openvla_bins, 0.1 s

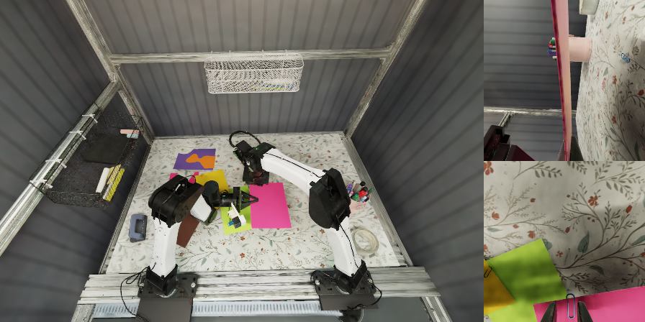R 59 93 840, 4 44 90, 99 12 -10, 18. L 54 160 795, 100 0 1, 0 68 74, 0. Camera 821, -3 -62 -79

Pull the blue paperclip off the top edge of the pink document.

128 128 128 128 128 128 52 128 128 128 128 128 128 0
